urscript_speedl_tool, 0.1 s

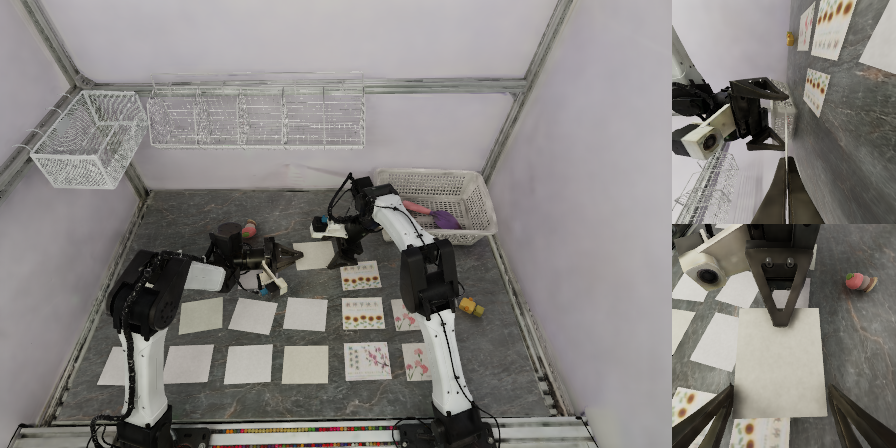R -14 790 545, -67 73 -14, -19 1 98, 91. L -96 787 528, 97 15 18, -14 99 -5, 2. Camera 883, 1 78 63, 100 -1 0

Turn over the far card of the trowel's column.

speedl(in_tool([-0.007, -0.001, -0.043, 0.00, 0.00, 0.00]), a=5) # right
rq_move(0) # right
speedl(in_tool([0.000, 0.000, 0.000, 0.00, 0.00, 0.00]), a=5) # left
rq_move(255) # left
